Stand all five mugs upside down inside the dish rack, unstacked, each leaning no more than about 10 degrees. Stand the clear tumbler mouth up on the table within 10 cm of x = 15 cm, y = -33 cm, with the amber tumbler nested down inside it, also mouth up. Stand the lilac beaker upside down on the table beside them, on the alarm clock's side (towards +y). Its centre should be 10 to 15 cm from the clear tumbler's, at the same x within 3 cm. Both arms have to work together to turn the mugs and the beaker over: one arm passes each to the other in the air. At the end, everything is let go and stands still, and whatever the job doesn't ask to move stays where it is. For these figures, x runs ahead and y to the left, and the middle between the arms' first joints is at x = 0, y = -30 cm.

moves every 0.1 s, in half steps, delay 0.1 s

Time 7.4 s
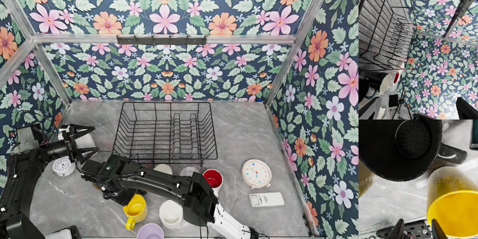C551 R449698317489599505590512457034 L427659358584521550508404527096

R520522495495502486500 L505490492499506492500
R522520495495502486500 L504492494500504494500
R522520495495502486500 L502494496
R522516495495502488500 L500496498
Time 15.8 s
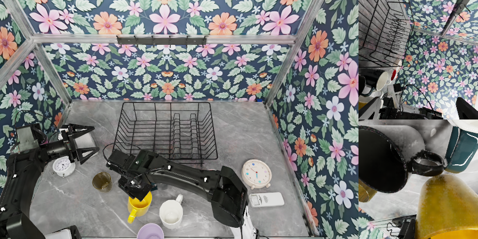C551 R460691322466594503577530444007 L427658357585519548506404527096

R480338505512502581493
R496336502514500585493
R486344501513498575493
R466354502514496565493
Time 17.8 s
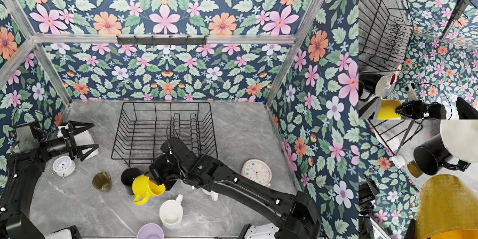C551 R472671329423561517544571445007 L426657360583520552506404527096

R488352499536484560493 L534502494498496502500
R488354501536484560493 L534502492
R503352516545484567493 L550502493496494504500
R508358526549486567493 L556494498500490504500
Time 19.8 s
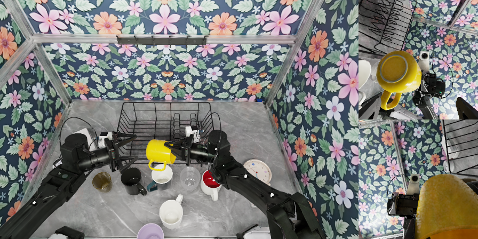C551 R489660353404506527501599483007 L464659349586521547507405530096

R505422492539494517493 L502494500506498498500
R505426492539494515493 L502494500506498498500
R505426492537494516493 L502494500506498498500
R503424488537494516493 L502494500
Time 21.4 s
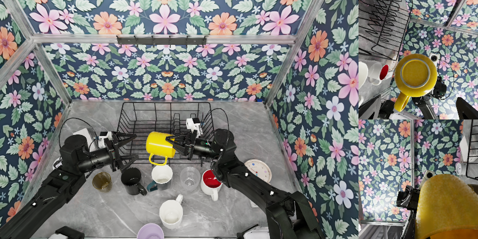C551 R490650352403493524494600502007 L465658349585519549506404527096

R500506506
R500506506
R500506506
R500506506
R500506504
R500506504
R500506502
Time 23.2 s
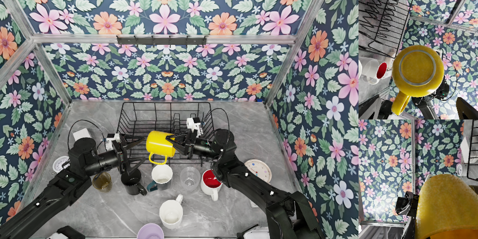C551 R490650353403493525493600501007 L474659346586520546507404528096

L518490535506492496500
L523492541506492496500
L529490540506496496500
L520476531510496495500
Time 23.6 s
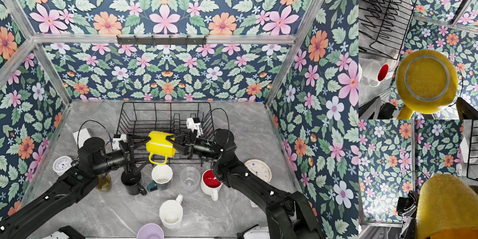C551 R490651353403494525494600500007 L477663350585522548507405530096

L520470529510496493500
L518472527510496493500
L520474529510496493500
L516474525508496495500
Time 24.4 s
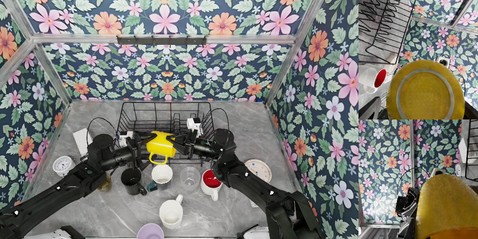C551 R490651353404494526494600499007 L481663354585520548507404528096

R500498496 L513486517
R500496498 L509484515
L505484514502498498460
L505486514502498498460
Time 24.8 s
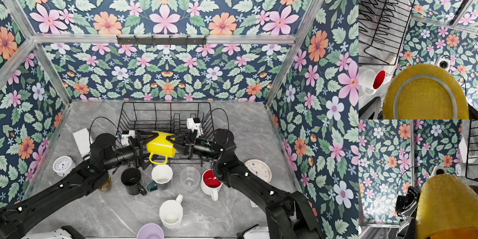C551 R490651353403494525494600499007 L482662355585519549506404527083

L503494512500498500460
L503494512500498500460
L503494510500498500460
R498496498 L503494508
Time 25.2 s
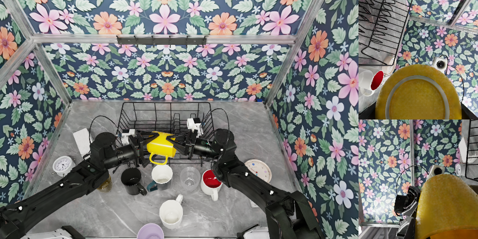C551 R491651353403494525494600499007 L483662355585519548506404527083

R496498496 L500496506
R496498496 L498496506
R496498496 L498496504
R496498496 L498496504
R496498496 L498496504
R496498496 L498496504
R496498496 L498496504
R496498496502498498527 L498498504
R496500496502498498527 L498498504
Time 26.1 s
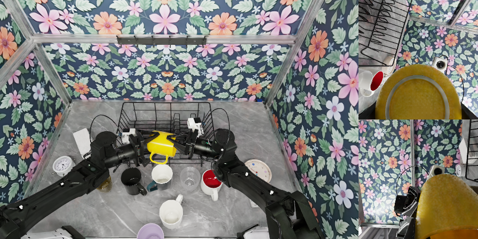C551 R491650354404493526493600500013 L483662355585520548507404528083

R496502496500498498520 L498496504
R498508498 L498482502506498496490
R498508498496498496500 L500482502508500495490
R498508498496498496500 L500482502508500495490
R507510489494494496500 L494484498504502498490
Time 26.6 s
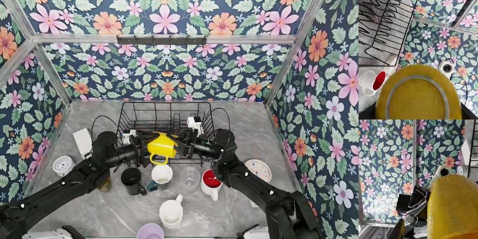C551 R490650354404492526493600503033 L483664356585522548507405530083

R517510479494490496500 L491488493502506500490
R544518471498488494500 L472492498500506506490
R570528469499490490500 L450498505501504514490
R574546475507492481500 L434508529502496528490
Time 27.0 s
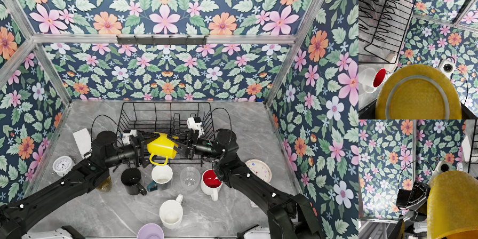C551 R494649350403493521494600504034 L481663356586523546509405530083

R563558482512494475500 L434514537505496538490
R535574486516488469500 L449514546509498547490
R517588489514486463500 L463512551512502551490
R509584489515484461500 L468518556512504555490
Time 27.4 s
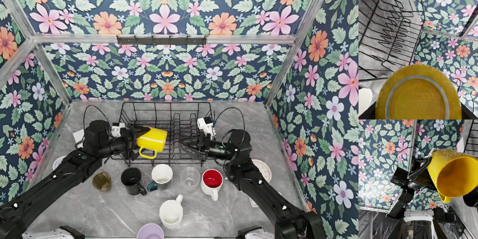C551 R501652346401501515504598520034 L471665365576539552526408530083

R507574491519484461500 L466524558510504555490
R509572489521482460500 L464524559510502557490
R509578487519482459500 L462524559510502557490
R509582487517480459500 L462520559510502557490
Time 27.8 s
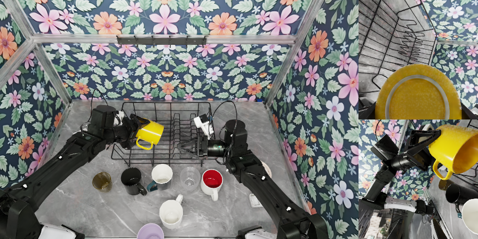C551 R500653346401514508517589543034 L467668377562556555550418527083

R509582483515478459500 L460518561508502558490
R509580483515478457500 L458518563508500558490
R509578481515478457500 L456520563508500560490
R511576479515476457500 L454520561506500560490
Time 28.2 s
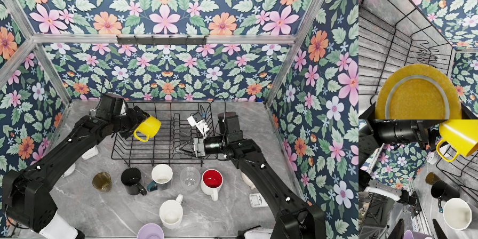C551 R499657345405530502524575562034 L462671388544568559571434525083

R513576479513476457500 L456520561506500560490
R513576479513474455500 L456518559506500560490
R514574477511474455500 L456518557506498560490
R516572477511474455500 L458518557504498560490
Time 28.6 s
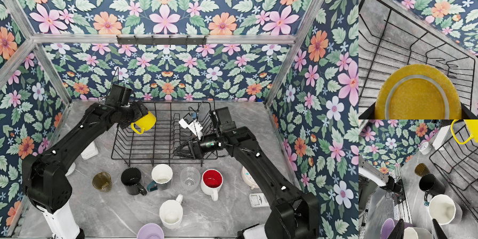C551 R497661345411546496526557578034 L457674400523575562586454524083

R518572475509474455500 L456518559504498562490
R518572477509472455500 L460516559504498562490
R518572477509470453500 L462516555502498562490
R520570477507470453500 L469514550502498556490
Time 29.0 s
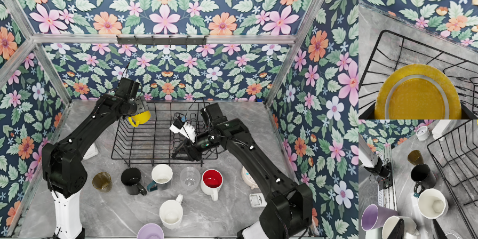C551 R496665344421561493520538590034 L452677413501576565594478525083

R522570474507470453500 L471512544501498550490
R524568472507470453500 L478510532503498540490
R526568474505470454500 L482506523502498530490
R526566474505468454500 L485500509499500522490
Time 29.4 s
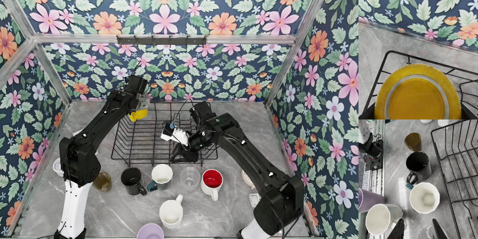C551 R495668343433574491508520598034 L450680421487574567597494525083

R528566474505468454500 L490494501499500516490
R530566474503468452500 L490492495499500512490
R530566474503468452500 L491494493499500510490
R532564476503466452500 L491496493499500508490
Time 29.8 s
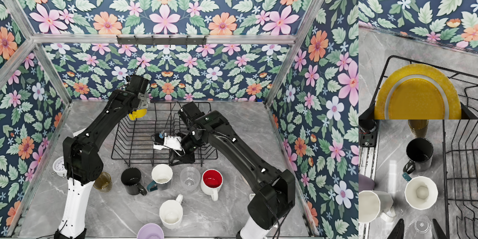C551 R493672342447584491492505600034 L450679422485573567597497525083

R534564474503466452500 L493496492499500508490
R536562473503464452500 L493496492498500506490
R536562473503464450500 L495496492
R536562475503464450500 L498496496
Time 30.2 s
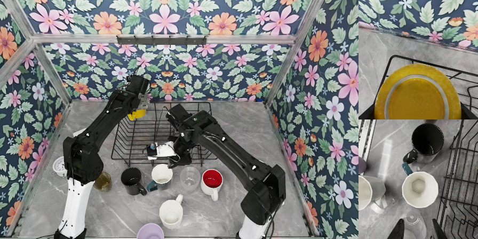C551 R492676341461592493471495596034 L449679421483573566597500524083

R538562475501464450500 L498496496
R540560475501462450500 L498494498
R543558477501462450500 L498496498
R539558479503462450500 L500496498
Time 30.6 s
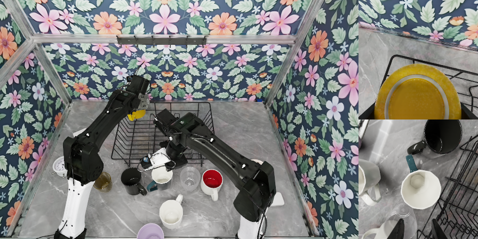C551 R489679340475597498451489586034 L449679421483573566597501524083

R535558482503462452500 L500496498
R535562484499468456500 L500496498
R539564485495476460500 L500496498
R543562487493484462500 L500496498
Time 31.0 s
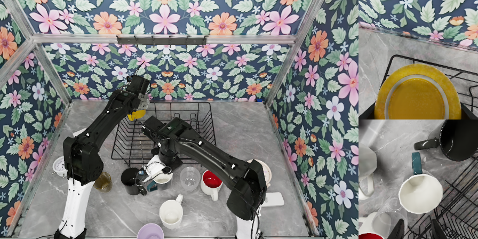C551 R487683339486599503434489574034 L449679421483573566597501524083

R545556487490490467500 L500496498
R549558481488494467500 L500496498
R551562479484498467500 L500496498
R552564474482498467500 L500494500
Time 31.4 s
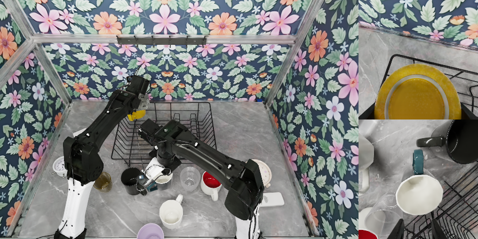C551 R487685340489599505429488569034 L449680421483573566597501524083

R550562473482500467500 L500492500
R550560475482500467500 L500490500
R550554475482502469500 L500490500
R551550479482504471500 L500490500
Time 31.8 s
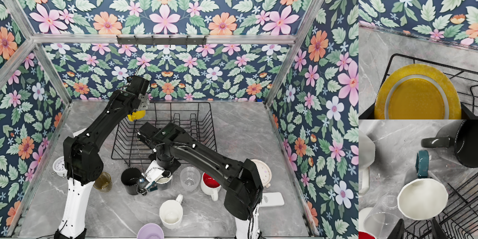C551 R487687339491599505427490567034 L449680421483573566597501524083

R553546478482504471500 L500494500
R551544479482504471500
R551544479482504471500
R551544479482506471500
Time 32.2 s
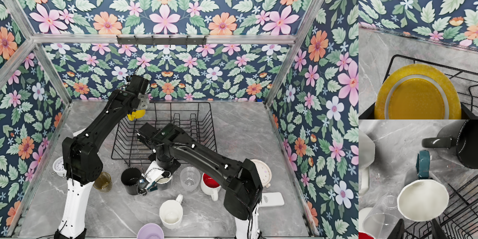C551 R487688339492600505426491567034 L449679421483573566597500524083

R549538479482504475500
R541522481487504481500
R529506486491504489500
R520498493495504492500
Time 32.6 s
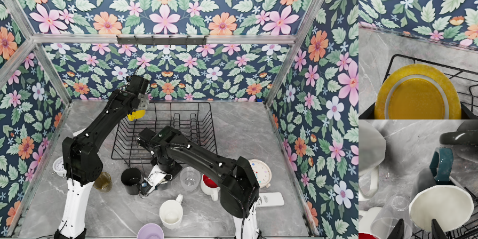C551 R492693336502600499426502567034 L449679420483573566597501524083

R512498495
R506498498
hold
hold
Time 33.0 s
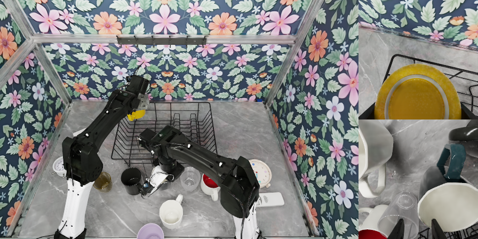C551 R493693336504600497427505568034 L449679421483573566597501524083

hold
hold
hold
hold
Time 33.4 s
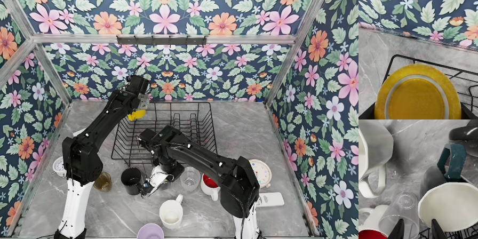C551 R493693336504600497427505568034 L449679421483573567597500524083

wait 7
R484502503504502506500 L507502512508500497490
R470506502507506510500 L511502521516500493490
R472524500505506508500 L509528515512500495490
R480540493502504504500 L507546508508500497490
R489540489 L506532504508500497490
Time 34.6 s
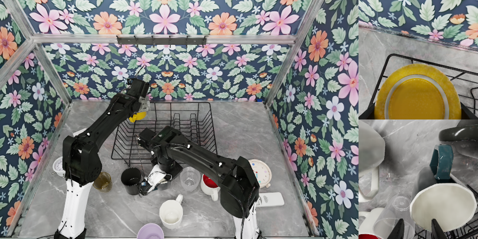C551 R491695336501600499429501571034 L449686421483572567597500524083

R495540488 L504534504508500497490
R495534490500498500500 L507528508508500497490
R497532490 L507520508508498497490
R497522490500498500500 L507518508508498497490
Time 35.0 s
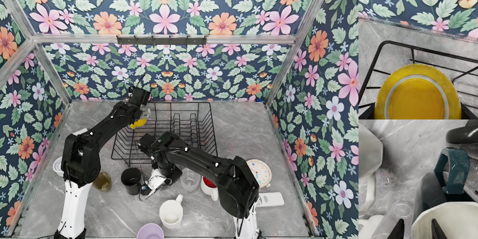C551 R491701335503600498430503571034 L449695420483573566597500524083

R497518490 L504520504506498498490
R499516490498498498500 L504524500
R501514490 L502518500502498500490
R501512490 L504506504
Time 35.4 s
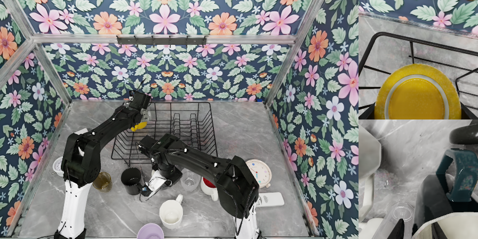C551 R492702335503600498430503571034 L448700420483573566597500524083

R501512490 L504504504
R501510490 L502510500502500500490
R499510490 L502516496
R501510490 L500516496498498502490
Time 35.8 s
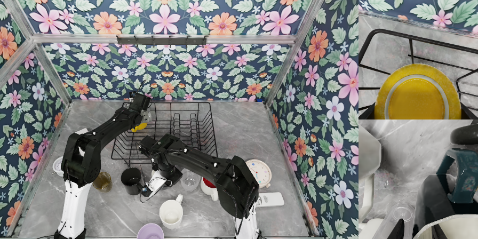C551 R492703335503600498430503571034 L449702420483572567597500524083

R499508490 L502508498
R498502494 L502510496
L502512496
R500498500500500500466 L502512496498500502514
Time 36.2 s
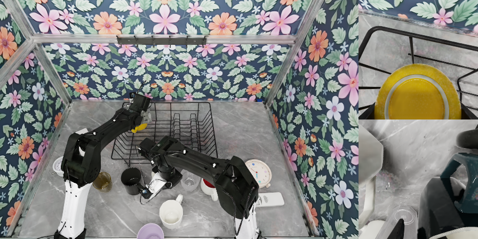C551 R492704334504600498429504571034 L449702420483572567597500524083

R500498500500500500466 L500512496498500502514
R500498500500500500487 L500512496496500502513
R500498500500500500494 L497520490492500503500
R500500500500500500494 L497532484488500505500
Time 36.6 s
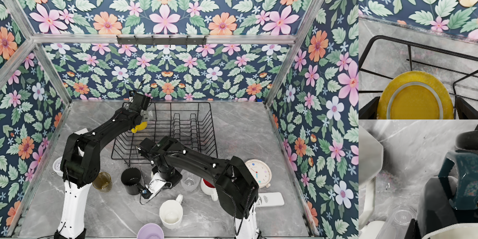C551 R492704334503600498429504571006 L449699422484569570597497524095

R502500500500500500494 L497532484488500505500
R502498500 L497532484488500505500
R500498500 L497532486488500505500
R500498500 L497528488490500505500
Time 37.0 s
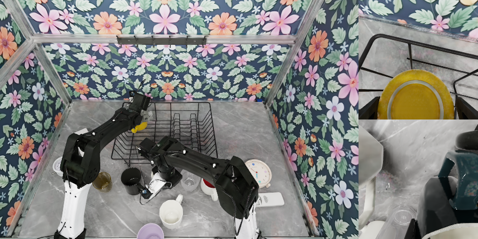C551 R492704334503600498429504571006 L449700421484571569597498524095

L497524492492498503500
L498522496
L498520500
L500516502
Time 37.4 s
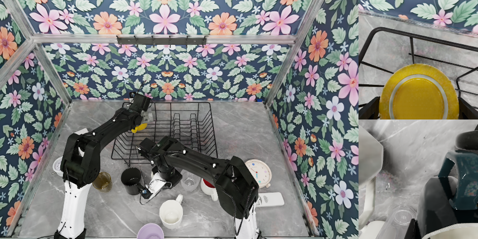C551 R492704334503600498429504571006 L449701419483572567597500525095

L500512502
L500504502
L500494504
L502494504
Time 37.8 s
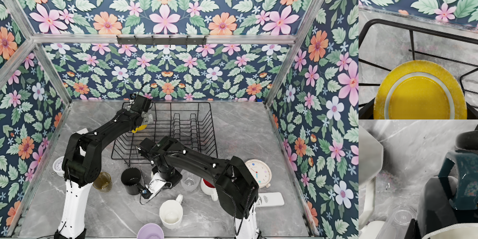C551 R492704334503600498429504571006 L449704419482573566597501525095

L502494504
L500494504
L502494504
L502494504
L502494504
L502494504
L500496502
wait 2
